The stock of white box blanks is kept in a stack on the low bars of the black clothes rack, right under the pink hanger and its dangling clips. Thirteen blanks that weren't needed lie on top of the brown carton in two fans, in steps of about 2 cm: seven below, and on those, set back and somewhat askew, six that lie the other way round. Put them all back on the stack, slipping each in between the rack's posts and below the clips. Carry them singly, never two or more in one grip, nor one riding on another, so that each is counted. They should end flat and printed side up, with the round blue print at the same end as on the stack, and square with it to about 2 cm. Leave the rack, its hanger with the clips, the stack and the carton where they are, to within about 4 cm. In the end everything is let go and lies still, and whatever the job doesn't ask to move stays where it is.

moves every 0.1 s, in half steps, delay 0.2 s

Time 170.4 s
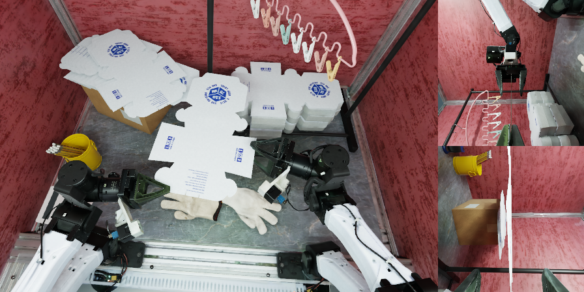C560 R525641332407500537501400501053 L475642303600501495499600499002

hold
hold
hold
R500500500502500500460
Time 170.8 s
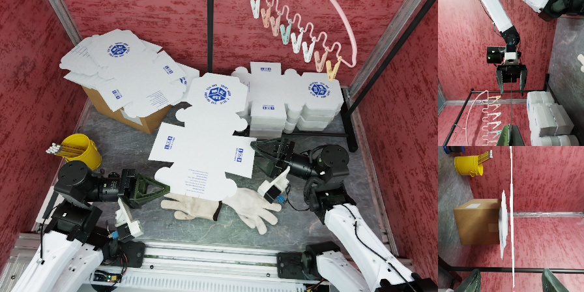C560 R525641332407500537501400502053 L475642303600501495499600499002

R500500500502500500460
R500500500502500500464
R500500500502500500485
hold
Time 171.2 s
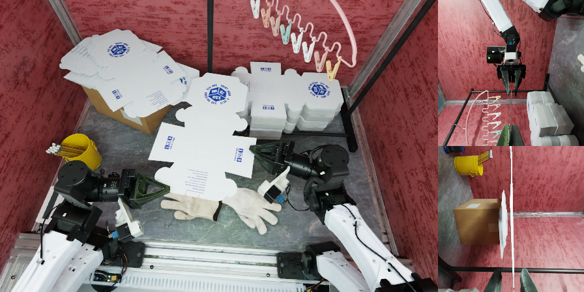C560 R525641332407500538501400502003 L475642303600501495499600498002

hold
hold
hold
hold
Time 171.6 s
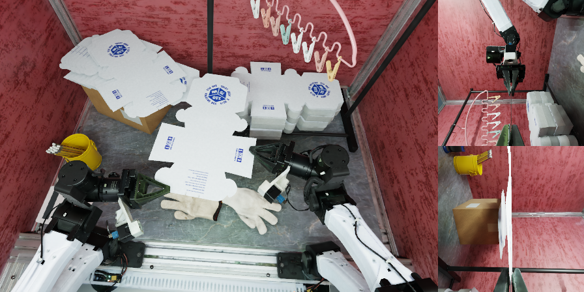C560 R525641332407500538501400501001 L475642303600501495499600498002

hold
hold
hold
hold
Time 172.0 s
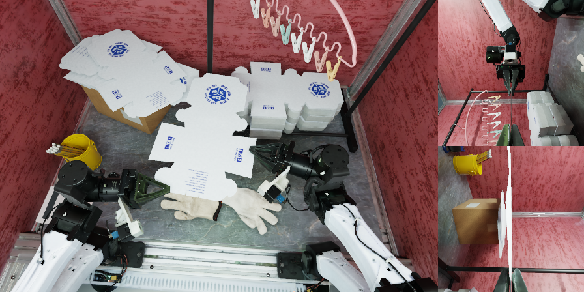C560 R525641332407499538501400501001 L475642303600501495499600498002

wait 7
L500498498500500500540
L500498498500500500540
L500498500500500500539
L500498500500500500515
L500498500500500500508
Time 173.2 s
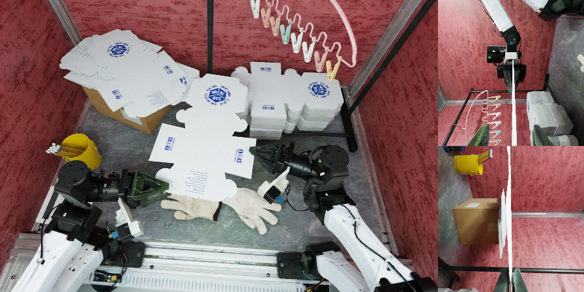C560 R525642332407500538500400500001 L475642303600501495499600498046

hold
hold
R500496500
R500496500 L493500495500504500500
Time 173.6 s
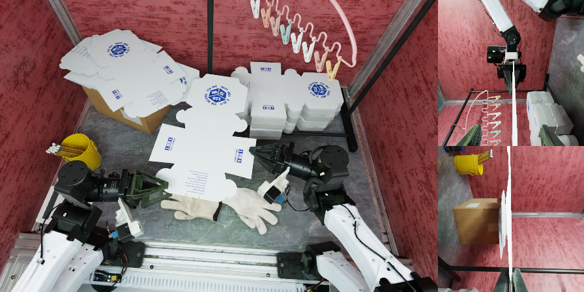C560 R525642332407500538500400501001 L475642303600501495499600498053

R500494500 L485502490498506500500
R507496497498500502499 L476502496498500500500
R515498494 L467502503498494500500
R530498501498512502499 L467506519496480499500
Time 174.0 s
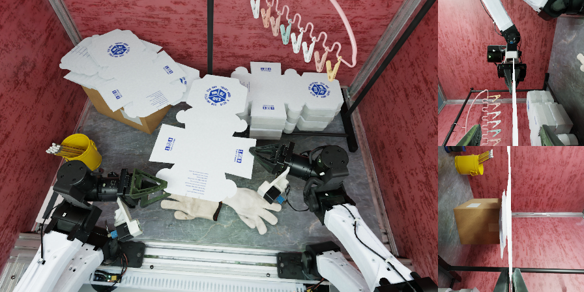C560 R525642332407500538500400502001 L474642304600500497500600499053

R543500507498522502499 L468510533494468501500
R550504518498536502499 L474512538494464501500
R553510533496546501499 L475512545494460501500
R554512545494556501499 L468510550498458500500
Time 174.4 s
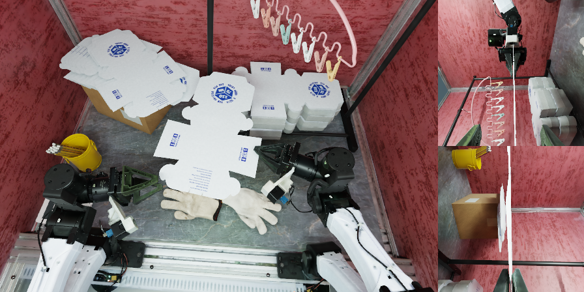C560 R530640332410499544501400500001 L468641308599500510500600500053

R557512552496562501499 L459508552502460500500
R556512554498564502499 L446508556504462501500
R558512556500566500499 L442510558504464501500
R558508554500564500499 L440512559504468501500
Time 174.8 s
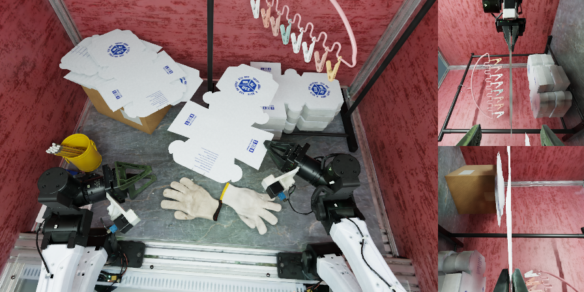C560 R537640337425499566503400501001 L462641316595500532500600500053

R560504552502564500499 L442516562502472500500
R561502548504564501499 L443518566502472500500
R562500544506562501499 L446516568504470501500
R564500545506564501499 L456516574506470501500
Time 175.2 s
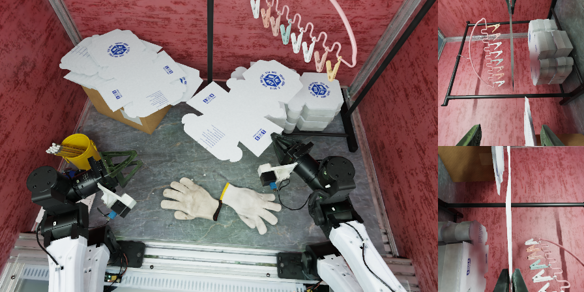C560 R543641344445499584504400501001 L452642327586500551500600501053

R565498547508566501499 L458516584508468501500
R563496547510568502499 L461520589508470499500
R564490545514570504499 L464522587510472502500
R562490542515570505499 L467520580510476502500
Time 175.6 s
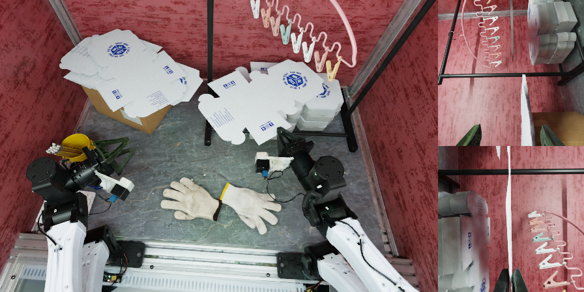C560 R548644350469502595503400503001 L445645339579500562500600500053

R558488542517570507499 L470518574510480502500
R548496544513566506499 L481514568508484501500
R537500548513562506499 L494508564508486501500
R525494557509550506499 L515496557510490502500
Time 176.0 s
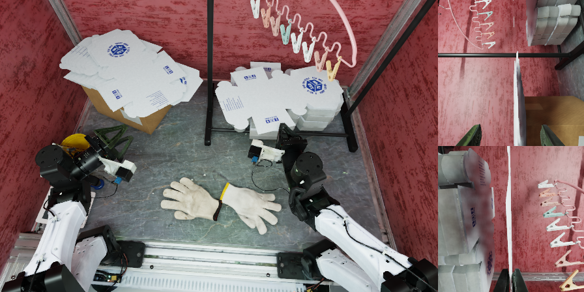C560 R553652356498505600501400505001 L441651352573501569502600496053

R516492563509540508499 L530482553512492502500
R513476543511526510499 L522476540514494502500
R509476544510518512499 L517478533512494502500
R507480542507512509499 L516482527510496502500
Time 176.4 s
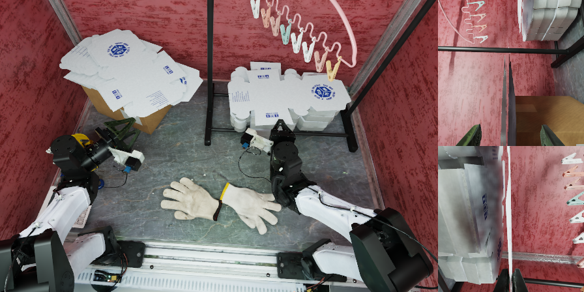C560 R554657366518509598499400509001 L446654360572502569502600495053

R504488549503510509499 L520484526508498501500
R506492537503508507499 L515486519508498501500
R511496532501506506499 L512484516508498501500
R510496528499506506499 L510484514508498501500
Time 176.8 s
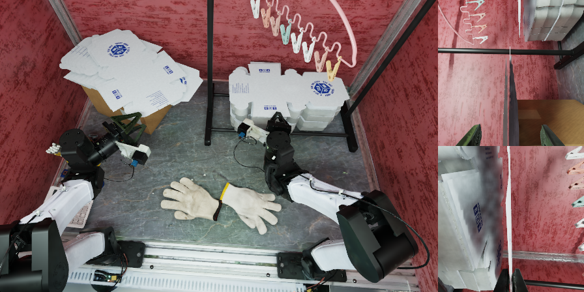C560 R553657372521509597502400509001 L449653363572502569502600495053

R509494530499504506499 L510484514508500501500
R506494527501502506499 L508486513506498501500
R505496521 L507488509506498501500
R503500521499502504499 L505486507508498501500
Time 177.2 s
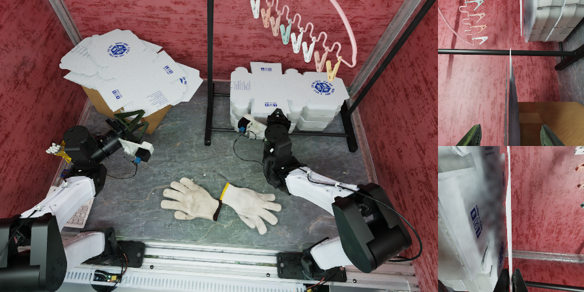C560 R554658375523512597503401511001 L450653365572503569502600495053

R501498520 L503486505506500501500
R502496523501500506499 L501486504506500501500
R505496521 L501484504506500501500
R504494515 L502490502
